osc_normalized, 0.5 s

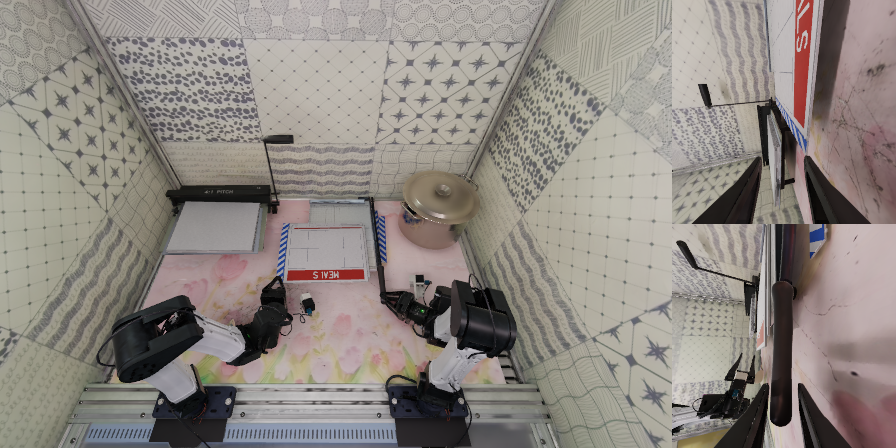R 274 -220 43, 55 79 -27, -1 -32 -95, 32. L 292 113 90, 97 -1 -25, -25 2 -97, 46. Camera -121 -52 888, 64 -1 -77, 0 -100 1

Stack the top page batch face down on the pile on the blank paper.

[0.000, 0.000, 0.000, 0.000, 0.000, 0.000, 0.33, -0.064, -0.336, -0.148, 0.007, -0.007, 0.001, 0.00]
